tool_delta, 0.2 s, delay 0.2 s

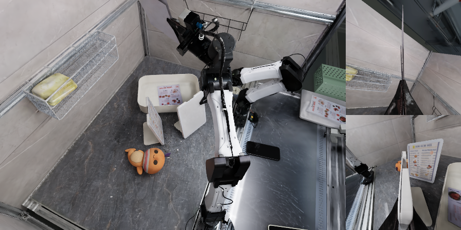R 137 786 670, -70 23 -68, -63 25 73, 14. L -6 320 584, -76 -36 54, 65 -46 61, 2. Camera 955, 0 80 60, 100 0 0

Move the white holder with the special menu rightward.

R485488500508499499486 L500500500500500500498
